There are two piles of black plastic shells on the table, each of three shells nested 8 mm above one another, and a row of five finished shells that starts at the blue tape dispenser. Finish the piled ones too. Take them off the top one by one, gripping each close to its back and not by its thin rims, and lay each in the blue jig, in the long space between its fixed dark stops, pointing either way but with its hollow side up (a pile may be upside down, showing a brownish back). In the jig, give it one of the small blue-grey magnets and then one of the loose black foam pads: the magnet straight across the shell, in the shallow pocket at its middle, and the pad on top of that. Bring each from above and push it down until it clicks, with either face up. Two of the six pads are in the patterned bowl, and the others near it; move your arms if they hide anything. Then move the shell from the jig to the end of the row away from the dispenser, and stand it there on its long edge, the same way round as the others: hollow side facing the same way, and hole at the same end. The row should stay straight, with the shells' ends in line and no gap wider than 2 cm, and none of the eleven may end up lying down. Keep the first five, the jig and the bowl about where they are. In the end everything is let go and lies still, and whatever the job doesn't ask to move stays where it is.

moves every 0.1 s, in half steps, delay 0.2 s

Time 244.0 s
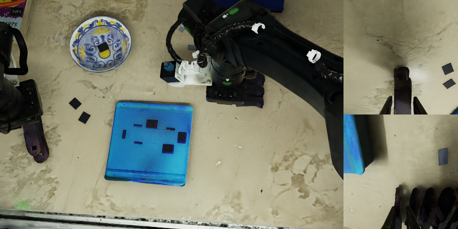C572 R513704328502600500513500599015 L422699314501600503596499528027

R501438488522480518524 L571472509533482465490
R501452488529472523500 L578470518536482460490
R494452497535468529500 L581464526538484456490
R483446508540464536500 L583458530538484454490
R475442513542464540500 L586452533537488450490
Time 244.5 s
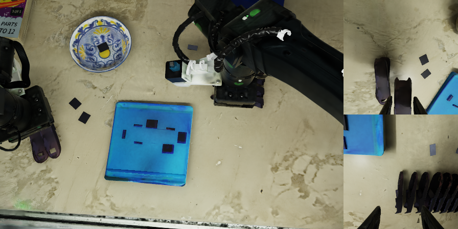C572 R516695325496600508505492600056 L432697312516597517592479534027

R471442515544462540500 L586448533537490448490
R471440513544460540500 L588446531535494446490
R469440511544460540500 L588442531533496444490
R469438511544460540500 L590438533532500442490
R469436509546458540500 L590436531530502441490
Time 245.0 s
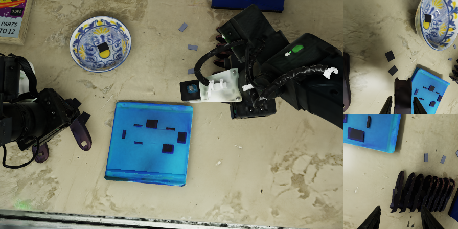C572 R517691323477594524489473596056 L445693314539585534580450534027

R467434509546458541500 L592432531530508441490
R469432507548458541500 L593426529530510439490
R469430507548458541500 L595422528530514439490
R468428505548456539500 L595420526528518439490
R468426503548456539500 L593420525524524441490
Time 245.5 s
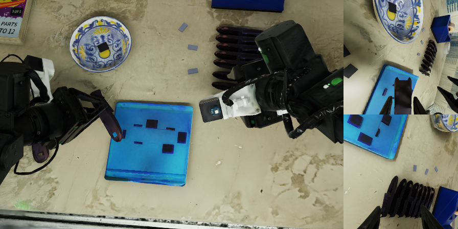C572 R516688322455582535478452585056 L459689316563565542560425527027

R470426499550456539500 L593420523524526441490
R471426495550456541500 L592416519524530443490
R471424495550454541500 L594414513524534443490
R471422495552454541500 L592410511523538445490
R473420493552454539500 L591408509523540447490
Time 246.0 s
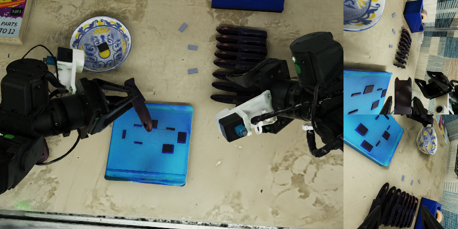C572 R516684321434565538473432568056 L474684319584541536537409518027

R474420487554454539500 L589404507525544449490
R476418484554454539500 L591394509527546451490
R480422482554454539500 L579396506528542457490
R482426482554454537500 L568406501526540463490
R484432480552454537500 L552420495523532471490
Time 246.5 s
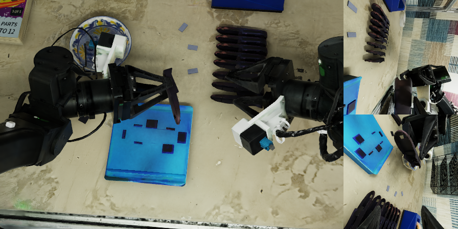C572 R514678320416543534475415546056 L490679321597517516515402512027

R484438478550454535500 L542434494520526478490
R487438473552454535500 L529446491516520482490
R489436473552454535500 L523454492515516486490
R491438471552456535500 L517462492513512489490
R493438471552456535500 L514466495513508491490
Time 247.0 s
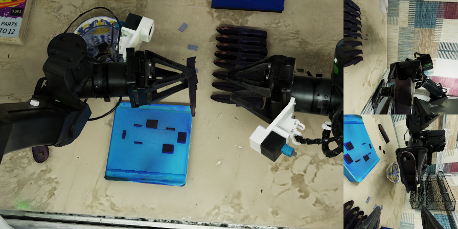C572 R513673319404519521485404523056 L497672322600504503504400505027

R481450472541466526500 L512468495513506493490
R471458473532478517500 L512470497511506493490
R465462475523486510500 L512470497511506493490
R466474479515490507500 L510472497511504493490
R471484489508496503500 L506482499508502495490
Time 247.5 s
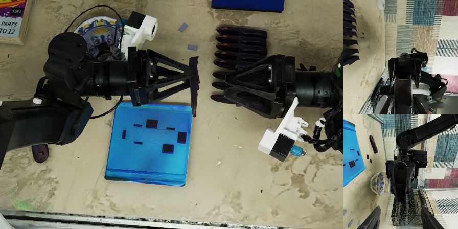C572 R510669317400502506498400503056 L498670322600502500502400503027

R476488496506498503500 L502492500
R478488500
R478490502
R478486502504500504500
R480484504506500503500
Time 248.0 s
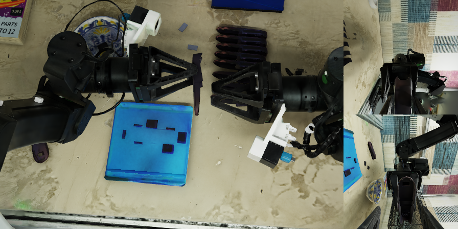C572 R505669314400502501499400502056 L499667321600499498499400499027

R486480505506502503500
R491478507508502503500
R493478507508502503500
R492478505508500503500
R492478503508500503500
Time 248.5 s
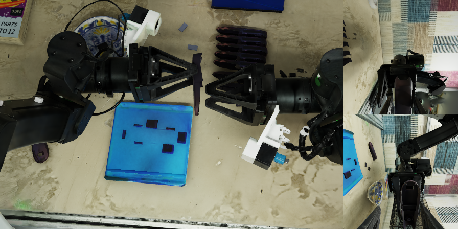C572 R503670314400502502498400503056 L499667321600499498499400499027

R494480503506500503500
R498484500506500503500
R500486500
R500488500
R500490500
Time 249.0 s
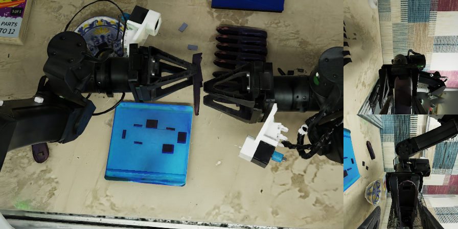C572 R502669314400501502499400501056 L499667321600499498499400499027

R500492500
R500496498
hold
hold
hold
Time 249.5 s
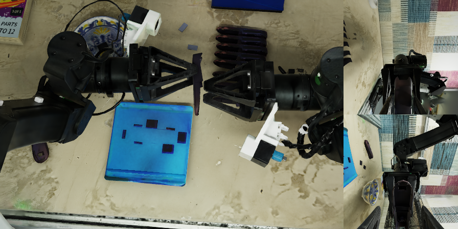C572 R502667314400500502500400499056 L499667321600500498500400499027

hold
R494502501
R488502499
R484502502
R486502503
R489504507
R489506507
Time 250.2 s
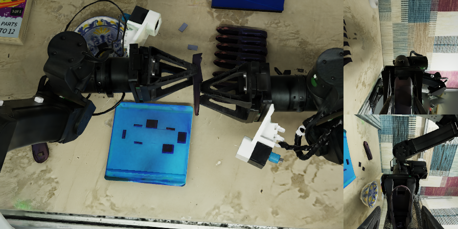C572 R501667314400500501500400498056 L499667321600500498500400499027

R490508505
R494510505
R499512506494502499460
R501512506494502499460
R501512506496500498462
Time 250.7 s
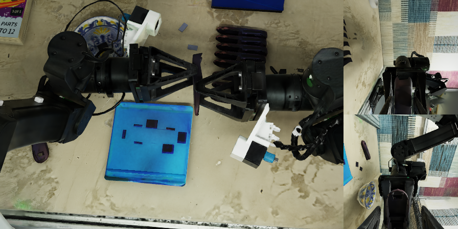C572 R499666314400499501501400497047 L499667321600500498500400499027

R500508504498500500475 L500506498
R498506504500500500475 L500504498
R500506504500500498475 L500504498
R500504502 L500504498
R500504502
